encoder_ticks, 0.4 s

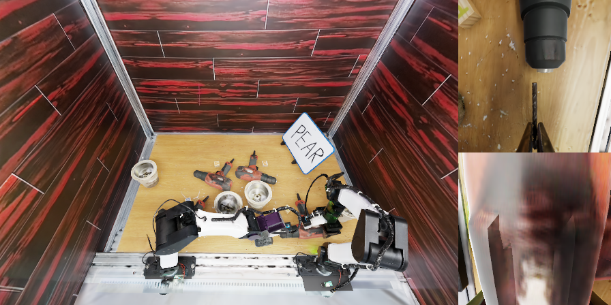R joints -15 79 39 -62 -1 -111, 137 -335 30, -22 7 -97, 97 14 -21, 68. L joints -77 103 65 -28 -7 9, 114 -85 50, 20 -35 -91, -98 -13 -17, 4. Camera -134 62 897, 63 0 -78, 0 -100 -1
1881,2945,2487,1343,2040,782,68,1175,3225,2789,1730,1972,2152,4

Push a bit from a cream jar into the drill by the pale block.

1881,2945,2487,1343,2040,782,27,1157,3226,2748,1777,1960,2131,0
